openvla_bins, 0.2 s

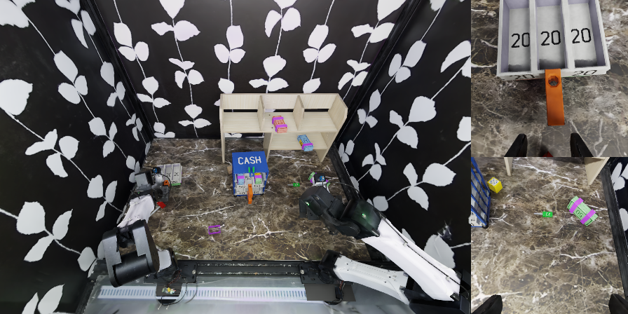R 291 163 696, 13 -5 99, 99 -9 -13, 93. L -346 163 906, -7 5 100, 100 -2 8, 38. Camera 883, 1 -64 -77

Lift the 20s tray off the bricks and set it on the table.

128 128 128 128 128 128 255 129 131 129 131 127 125 104
